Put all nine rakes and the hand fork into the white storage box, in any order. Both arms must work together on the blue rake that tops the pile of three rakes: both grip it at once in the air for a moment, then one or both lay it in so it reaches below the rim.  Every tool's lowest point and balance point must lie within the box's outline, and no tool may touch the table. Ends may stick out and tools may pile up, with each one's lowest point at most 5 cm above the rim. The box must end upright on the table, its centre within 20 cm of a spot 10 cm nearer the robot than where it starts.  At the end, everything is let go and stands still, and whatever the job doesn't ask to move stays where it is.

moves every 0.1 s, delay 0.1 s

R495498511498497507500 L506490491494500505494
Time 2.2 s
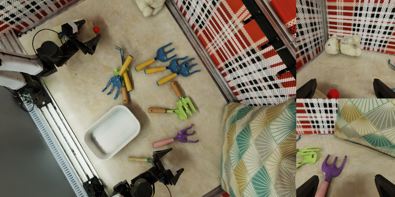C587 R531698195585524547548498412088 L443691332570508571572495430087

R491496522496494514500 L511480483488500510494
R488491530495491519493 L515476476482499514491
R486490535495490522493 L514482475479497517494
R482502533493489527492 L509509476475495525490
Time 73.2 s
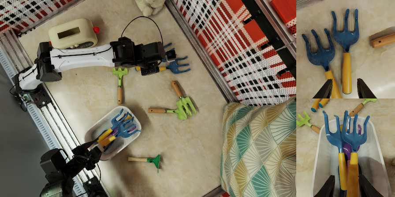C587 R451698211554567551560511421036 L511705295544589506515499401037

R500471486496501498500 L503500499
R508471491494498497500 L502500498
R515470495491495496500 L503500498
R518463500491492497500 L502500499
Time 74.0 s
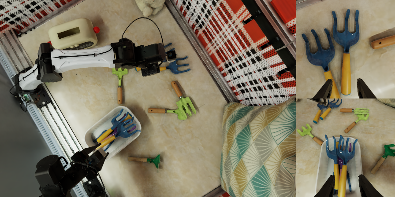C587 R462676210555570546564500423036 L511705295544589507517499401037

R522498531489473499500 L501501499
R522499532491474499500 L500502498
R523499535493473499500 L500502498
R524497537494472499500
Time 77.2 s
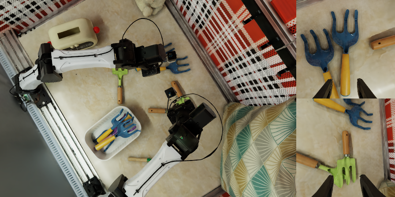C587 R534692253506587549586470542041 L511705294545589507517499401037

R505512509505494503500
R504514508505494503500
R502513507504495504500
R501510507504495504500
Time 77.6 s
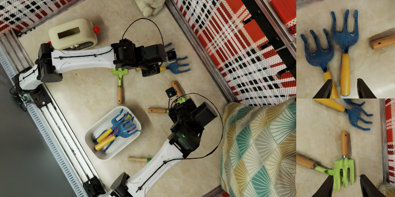C587 R535693254506586550584469544041 L511705294545589507517499401037

R501509506504496504500
R499508505504496504500
R498508504504497505500
R498508504504497505500
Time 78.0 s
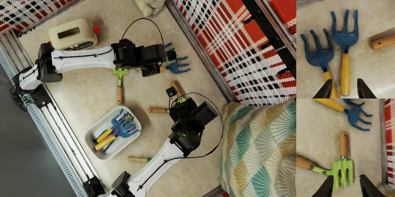C587 R536694254506586551584468545041 L511705294545589507517499401037

R499508503503497504500
R499508503502498504500
R498507502501498503500
R498502502
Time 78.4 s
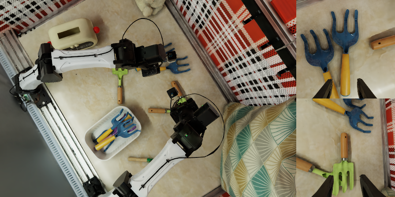C587 R536696255502585553584470545041 L511705294545589507517499401037

R499497501
R500495500
R501495500
R501495500
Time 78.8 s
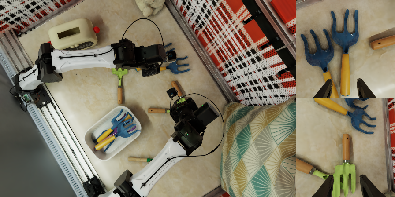C587 R535697255500585553584471546041 L511705294545589507517499401037

R501495500
R500497499
hold
R499501498
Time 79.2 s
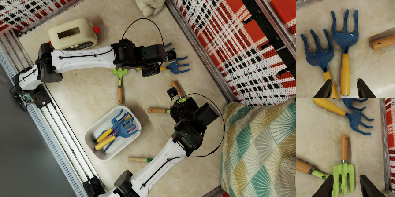C587 R536696256501584554584470546041 L511705294545589507517499401037

R499501498
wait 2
L505513501
L509525502500501502500
L510528502
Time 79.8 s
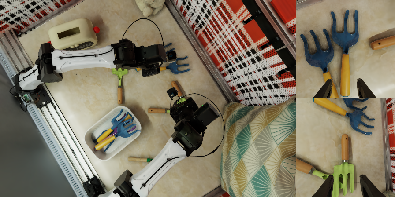C587 R536696255500584554584470546041 L512706294545589507517499401037

L510528502
R501497500 L511516502
R501497500 L514504502501500496500
R501497500 L514501502501500495500
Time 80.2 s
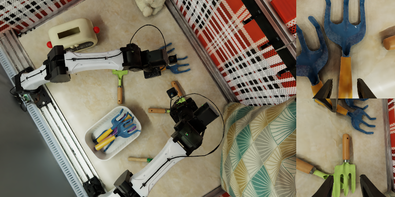C587 R535697255500585553584471546041 L513719294539592506517499401037

R501497500 L513500502501500495500
R501497500 L511501502501500496500
R501497500 L510502502501500497500
R501497500 L508504502
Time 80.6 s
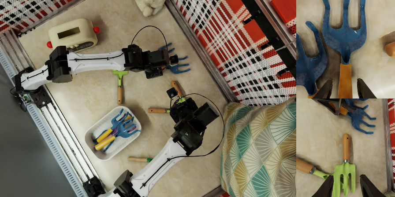C587 R535697255500585553584471546041 L515721295541591506517499401037

R501497500 L508504502
R501497501 L508500502
R500497501 L508496502501501497500
R500497501 L507496502
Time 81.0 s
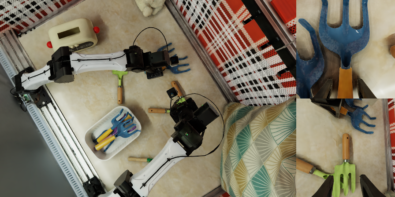C587 R536697255500585553584471546041 L516724295541591506517499401037

R501497501 L506496501
R500497501 L505497501
R500497501 L504497501
L504497501
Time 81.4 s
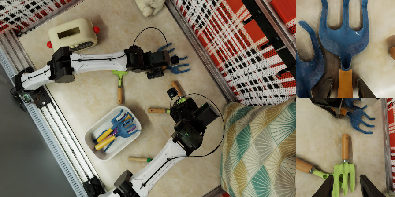C587 R536696255500585553584471546041 L516724295542591506517499401037

L504497501
L503497501
L502497501
L501497501
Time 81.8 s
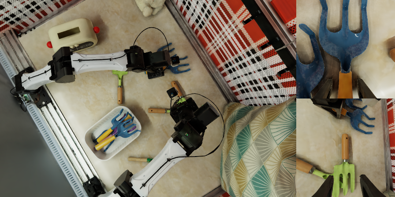C587 R536696255500584553584471546041 L517724295542590507516500401037

L501497501
L501497501
hold
hold
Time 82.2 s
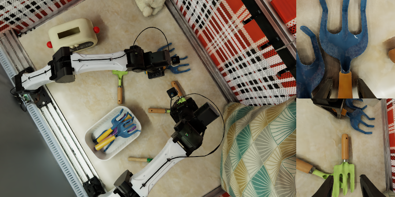C587 R536696255500584554584471546041 L517723295543590507516500401037

hold
hold
hold
R503500490 L499501499499499500463
R507501480 L499501499499499500463
